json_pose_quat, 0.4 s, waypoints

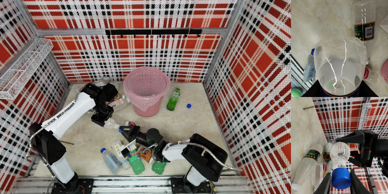R 227 47 185, 43 90 -1, 8 -3 100, 30. L 280 148 186, 3 8 -100, 91 -42 -1, 50. Camera -122 -72 878, 64 0 -77, -1 -100 0
{"right": {"position": [0.227, 0.047, 0.185], "rotation": [0.126, 0.184, 0.686, 0.693], "gripper": 0.030}, "left": {"position": [0.280, 0.148, 0.186], "rotation": [0.027, -0.841, -0.539, -0.034], "gripper": 0.050}}

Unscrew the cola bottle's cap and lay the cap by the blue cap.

{"right": {"position": [0.231, -0.070, 0.188], "rotation": [0.091, 0.398, 0.674, 0.615], "gripper": 0.000}, "left": {"position": [0.295, 0.115, 0.255], "rotation": [-0.078, -0.915, -0.384, -0.097], "gripper": 0.009}}
